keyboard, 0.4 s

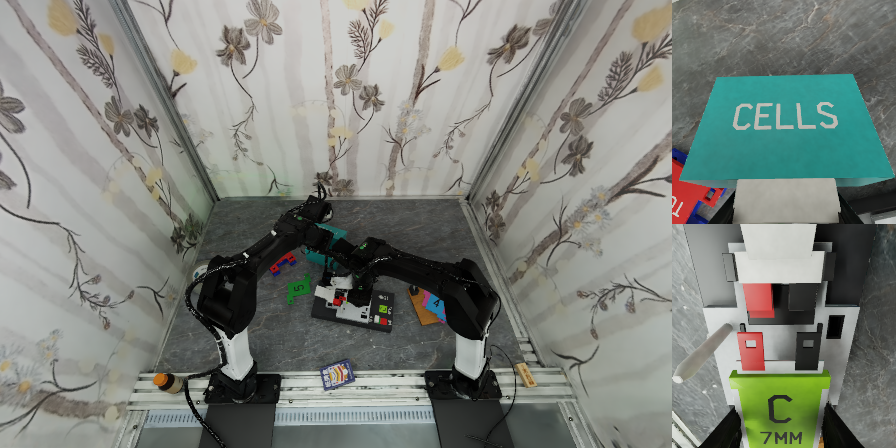R 74 813 367, -1 100 -1, 20 1 98, 54. L -52 762 546, 19 87 45, 92 0 -39, 56. Camera 908, 0 78 63, 100 0 0

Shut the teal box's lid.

R> x6 L> a2 f10 s4 k1 x2
